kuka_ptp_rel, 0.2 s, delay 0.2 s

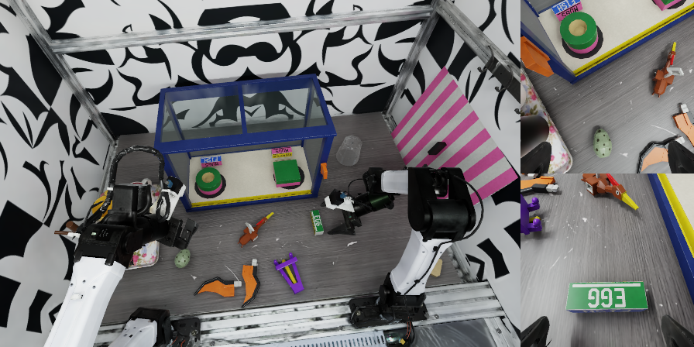R joints -7 109 53 -45 -54 -104, 277 -203 41, -1 82 -58, 100 1 0, 95. L joints -12 55 57 -57 10 16, 237 225 219, 50 -29 -82, -50 -86 0, 95. Camera -93 30 889, 56 -4 -83, -10 -99 -3

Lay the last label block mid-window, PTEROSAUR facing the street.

R: PTP_REL {A1 1.84, A2 0.27, A3 -1.47, A4 4.21, A5 -0.21, A6 3.06}
R: GRIP(95.2)
L: GRIP(95.2)
